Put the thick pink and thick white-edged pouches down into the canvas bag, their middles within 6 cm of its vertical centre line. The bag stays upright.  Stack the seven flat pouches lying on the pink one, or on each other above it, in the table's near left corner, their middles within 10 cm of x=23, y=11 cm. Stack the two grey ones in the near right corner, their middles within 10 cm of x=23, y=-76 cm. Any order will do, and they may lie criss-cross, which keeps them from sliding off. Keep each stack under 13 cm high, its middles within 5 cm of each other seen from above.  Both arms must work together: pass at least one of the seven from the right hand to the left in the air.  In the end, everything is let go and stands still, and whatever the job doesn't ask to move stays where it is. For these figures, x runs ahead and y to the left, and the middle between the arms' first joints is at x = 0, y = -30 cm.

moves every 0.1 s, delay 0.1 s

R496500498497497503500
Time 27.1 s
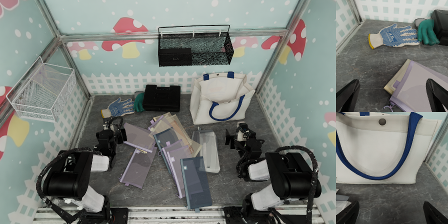C550 R589692381501518598599485501092 L430699389482536592598500519092

R492501495493493507500
R483500489487487513500
R475501484482482519500
R466506476475477524500
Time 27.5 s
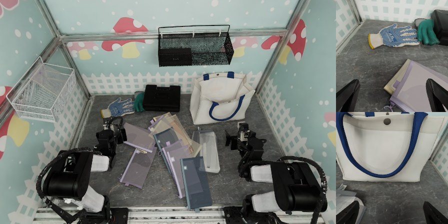C550 R587690379494523597599490509092 L430699389482536592598500519092

R459514467469473528500
R455520454463470531500
R452521445461468532500
R451518436461467533500
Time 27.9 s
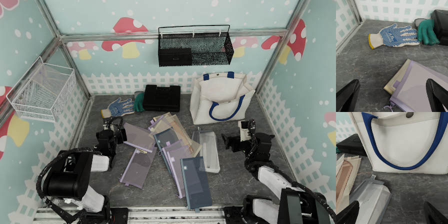C550 R579690372466539585594516530092 L430699389482536592598500519092

R450512430462467534500
R454506426464468534500
R458500425467469533500
R465497429471471531500
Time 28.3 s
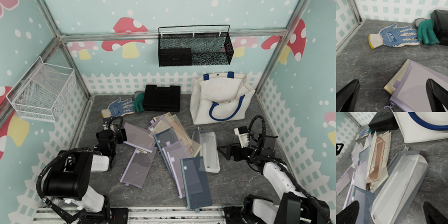C550 R568694356433550554574554541092 L430699389482536592598500519092

R469493432474474530500
R474488437478477528500
R478483442481479527500
R481488444482480527500
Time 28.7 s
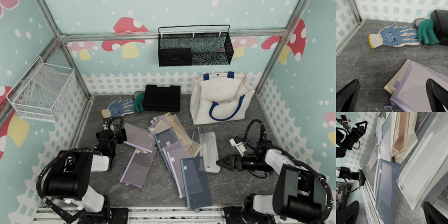C550 R562698338412543521548580536092 L430699389482536592598500519092

R483494446482481527500
R484504460487487521500
R485512473493492514500
R488513486498496507500
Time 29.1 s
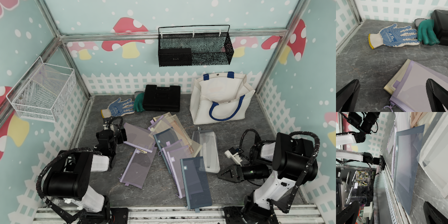C550 R557703323403523497522594525092 L430699389482536592598500519092

R490514495500499504500
R493507499500501504500
R495501500498502504500
R496496500496503504500
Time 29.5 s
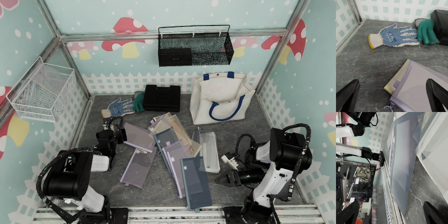C550 R555708322403523495521593530092 L430699389482536592598500519092

R496493499496502504500
R496492498495502504500
R497493497495502504500
R497493497495502504500
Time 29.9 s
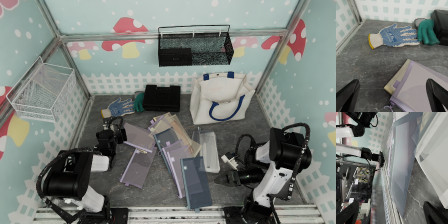C550 R555708323403523496520593530092 L430699389482536592598500519092

R498494497495501503500
R498494498496501502500
R499496499497500501500
R499497499
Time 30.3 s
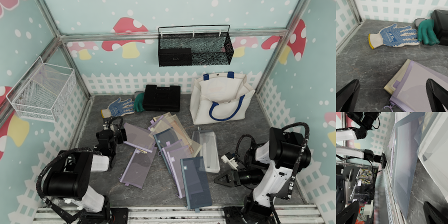C550 R554707322402520496518595527092 L430699389482536592598500519092

hold
hold
hold
hold
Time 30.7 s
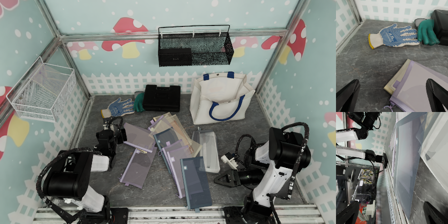C550 R554707322402519496518595525092 L430699389482536592598500519092

R495502501
R489504502501498499500
R481506502
R476508504
R476508506503503500500
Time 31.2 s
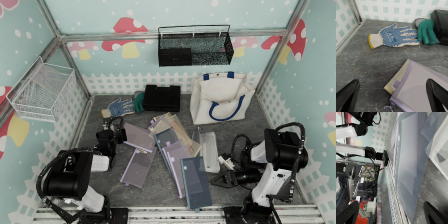C550 R550707320402520491517595525092 L430699389482536592598500519092

R478507510503504501500
R486505516502506501500
R492503519502505502500
R497503519503504501500
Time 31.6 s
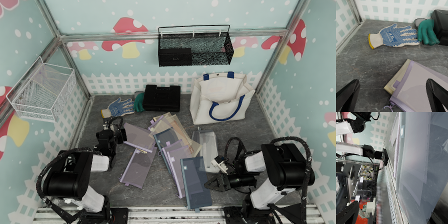C550 R543708318403520491518595524092 L430699389482536592598500519092

R498503515504503500500
R499500511506502499500
R499497508507501499500
R500496509506500497475
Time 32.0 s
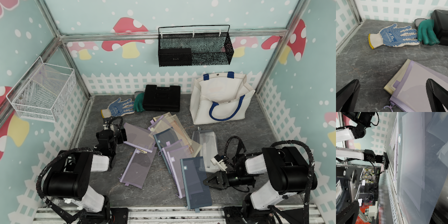C550 R542708320402519493518596522092 L430699389482536592598500519092

R501498509505500496475
R501500510504500495460
R500501512504500495470
R500502513505500495460
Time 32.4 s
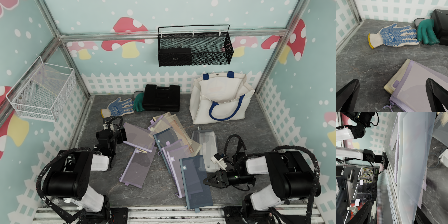C550 R542707320403522493520595523047 L430699389482536592598500519092

R499502514505500494470
R500500514505501495473 L510497496500500501500
R500498514506501497488 L519494492501501502500
R501493514506501498500 L538485479501502504491
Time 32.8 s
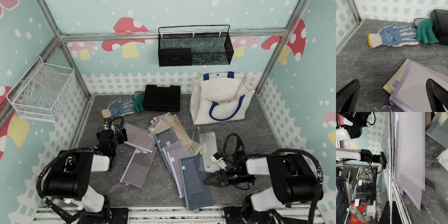C550 R542707321403525492523595521001 L432699389484536592598501517092

R501489513506500498500 L547477467503501506491
R499478516506501500500 L555470454505502513487
R497470518505502501499 L554471446506502520491
R491471526501503504499 L546475441507504530487
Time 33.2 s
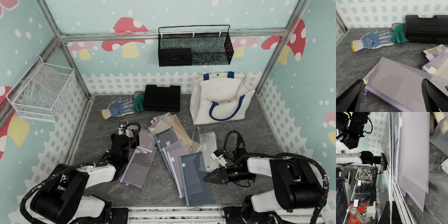C550 R542703323404526493524594523001 L455690379494529595600506504078

R486473535497504506500 L538475441509504538492
R484478540495505508500 L527476444511505544489
R483476544497506510500 L523475447513506546493
R483475545499506510499 L518474450515507546491
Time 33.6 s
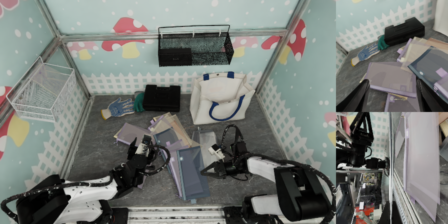C550 R539697329403523495522596515001 L476681358505518598592538489063

R483476541500505510499 L518472451516508545494
R483475539501505510499 L518471454516509544491
R483474537502505510500 L518472456516510543494
R481470539503505511499 L520476461516511543494
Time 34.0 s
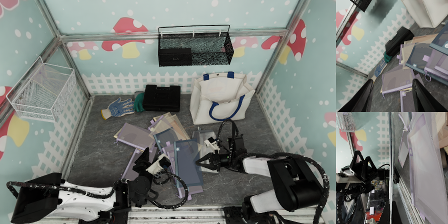C550 R534695339401516498516599503001 L487675341519506598562576483052

R480467541504506512500 L523479465516512543500
R477463545504507512500 L529487473516513543500
R474457550506509513500 L536493478515514543500
R477456545509509512500 L532508489512512532500
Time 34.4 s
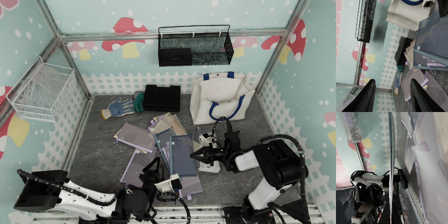C550 R527693347400510499510599491001 L496671329533502594521597490047

R483461536509509511500 L527523497508510523500
R492469523509507509500 L517528502505506513500
R496476517509506507500 L509523505502504504500
R498480513510505505500 L503507505501501497500
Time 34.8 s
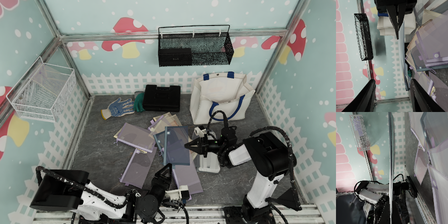C550 R522687355400504503503599489001 L504680327542506591491600498047

R499482511511504505500 L501497503500501494500
R499483510511504504500 L500493502500500494500
R499483510512503504500 L499495502500500496500
R499484508511503504500 L498497502
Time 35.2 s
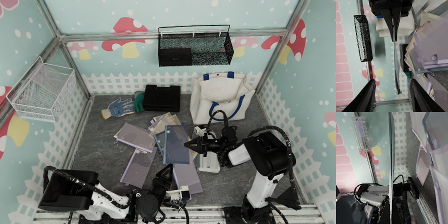C550 R522686356400503505502599489001 L505681328543505590493600498047

R500487506510502503499 L498498502
R500491503507501503500 L498498502
R500494501505501502500 L499499501
R500496500504500501500
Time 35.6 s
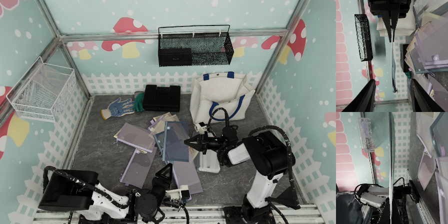C550 R521683358400500507499600495001 L505681328543504590495600498047

R500497500
hold
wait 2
L505501507501500501493
L510503514503501502493
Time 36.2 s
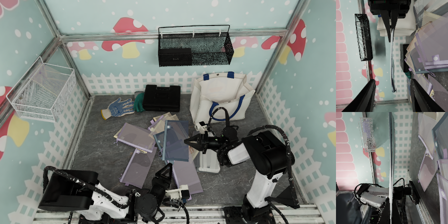C550 R521683358400499507499600497001 L505680328543504590495600498046

L515504521503501502490
L519501522503503501494
L521493519502503498493
L520491516501504497495
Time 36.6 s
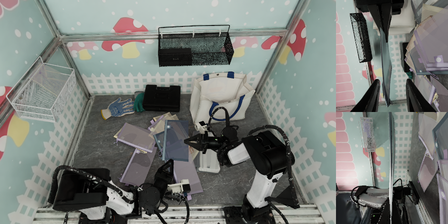C550 R521682358400499507499600498001 L506684336541504591490600500034

L516494508501504498479
L511497503500503499482
L509499500500502499491
L507498500
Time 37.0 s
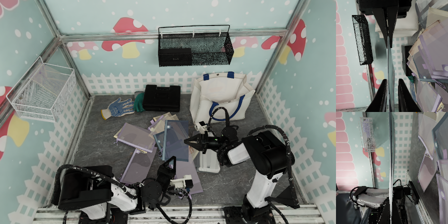C550 R521683358400499507499600498001 L509682339543503590492600501013

L507498500
L506498500
L505498500500501499487
L503499500500501500487
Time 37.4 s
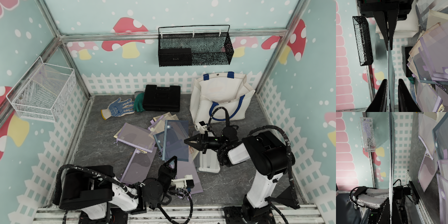C550 R521682358400499507499600498001 L510682339543502590493600501008

hold
L501503500500501504500
R501502499 L501503500500501504500
R501502499 L501503500500501504500
R500502499 L501503499500501504499
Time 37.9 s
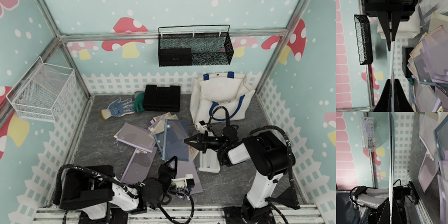C550 R521682358400499507499600499001 L511681339543501590496600500002

R500502499 L501504499500501504499
R500502499 L501504499501501503499
R500502499 L501504499501501503499
R500502499499500500520 L501504499501501503499
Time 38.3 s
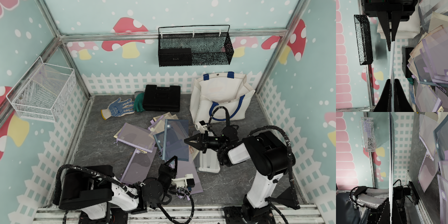C550 R521682358400499507499600499001 L511681339543501590496600500002

R500502499499500500520 L501504499501501503499
R500502499499500500513 L500503500
L497498501499498496499
L497497501499498495499
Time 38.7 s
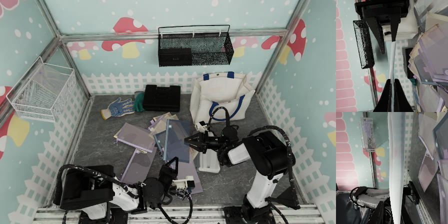C550 R522682358400499507499600498020 L512682338545503589489599502002

L497497501499498495499
R505500499500500500520 L497497501499498495499
R510500499500500500520 L497497501499498496499
R518501499500500500511 L497497501499498496499
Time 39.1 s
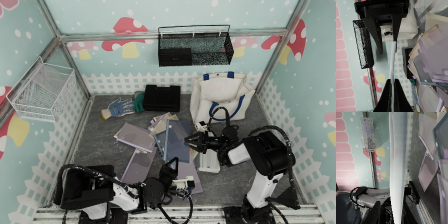C550 R522682358400499507499600497034 L512683338545503589490599502002

R524500499 L497496501499498497499
R527498498 L498497500
R525498496 L499497500
R516497495 L499497500
